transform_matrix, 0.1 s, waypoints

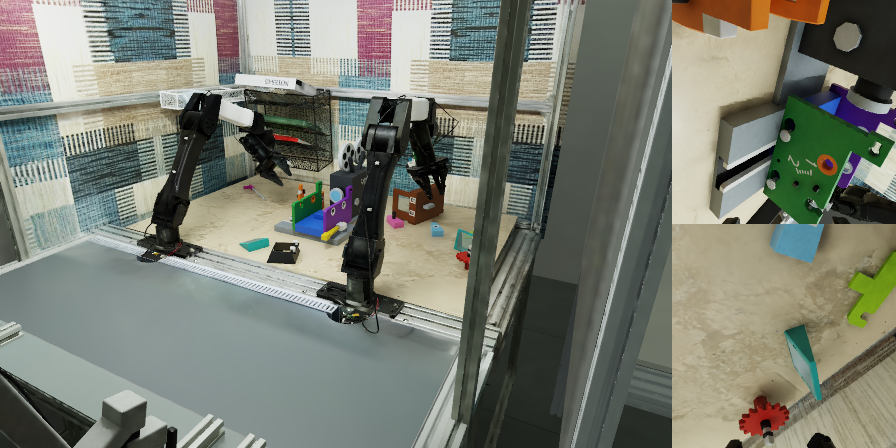R 387 -352 161, 6 -33 -94, 73 -63 27, 35. L 401 173 126, -5 -79 -61, 21 -60 77, 40. Camera -864 -705 576, 82 44 -37, 47 -88 0
right matrix: 0.686 0.725 0.056 0.387 0.697 -0.634 -0.334 -0.352 -0.207 0.269 -0.941 0.161; gripper: 0.035
left matrix: 0.975 0.215 -0.049 0.401 0.093 -0.602 -0.793 0.173 -0.200 0.769 -0.607 0.126; gripper: 0.040

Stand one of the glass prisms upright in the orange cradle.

right matrix: 0.530 0.844 -0.075 0.392 0.804 -0.529 -0.272 -0.396 -0.270 0.084 -0.959 0.121; gripper: 0.036
left matrix: 1.000 -0.011 -0.016 0.415 -0.019 -0.587 -0.810 0.178 -0.001 0.810 -0.587 0.126; gripper: 0.041
